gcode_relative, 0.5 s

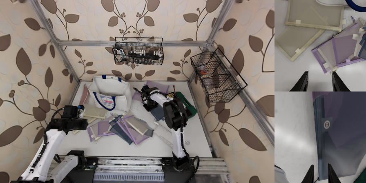R 381 -157 44, 6 -10 -99, 57 -81 12, 23. L 206 303 153, 41 0 -91, -1 -100 -1, 40. Camera -122 -57 896, 63 1 -78, 1 -100 -1

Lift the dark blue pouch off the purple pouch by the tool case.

T1 G91 G1 X-0.5 Y-0.9 Z-4.7 A0.0 B0.0 C0.8 S23.0
T2 G91 G1 X1.4 Y-0.4 Z0.4 A0.0 B-0.2 C-0.3 S39.7
